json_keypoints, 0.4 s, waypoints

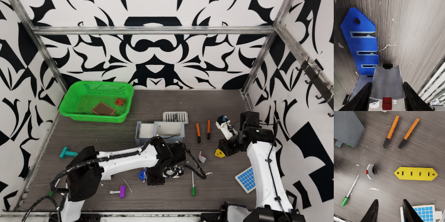R 261 -307 175, 38 17 -91, 42 -91 0, 32. L 162 -9 63, -2 17 -99, -100 -9 0, 44. Camera -108 -57 884, 62 -1 -79, -1 -100 1
{"right": {"points": [215.4, -328.3, 283.9, 249.6, -283.7, 174.7, 271.5, -331.0, 174.7]}, "left": {"points": [163.7, -29.1, 181.1, 129.8, -11.6, 62.9, 193.8, -6.0, 62.8]}}

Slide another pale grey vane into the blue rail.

{"right": {"points": [215.5, -328.1, 284.5, 250.3, -283.5, 175.5, 272.1, -330.5, 175.6]}, "left": {"points": [167.1, -27.5, 176.8, 155.1, -8.6, 58.5, 175.0, -6.8, 58.5]}}
